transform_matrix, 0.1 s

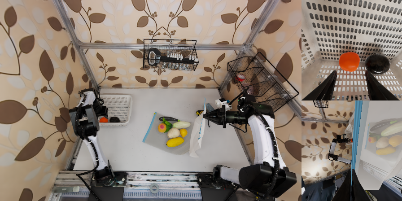R 238 -210 323, 30 86 -41, -15 -38 -91, 3. L 374 419 76, -7 -6 -100, 12 -99 5, 65. Camera -123 62 889, 63 1 -78, 1 -100 0
right matrix: 0.941 -0.153 0.301 0.238 -0.337 -0.380 0.861 -0.210 -0.018 -0.912 -0.410 0.323; gripper: 0.003
left matrix: 0.990 0.119 -0.072 0.374 0.115 -0.991 -0.063 0.419 -0.079 0.054 -0.995 0.076; gripper: 0.065

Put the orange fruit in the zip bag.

right matrix: 0.941 -0.152 0.302 0.238 -0.337 -0.381 0.861 -0.210 -0.016 -0.912 -0.410 0.323; gripper: 0.000
left matrix: 0.992 0.112 -0.065 0.377 0.110 -0.994 -0.027 0.423 -0.068 0.020 -0.998 0.055; gripper: 0.066
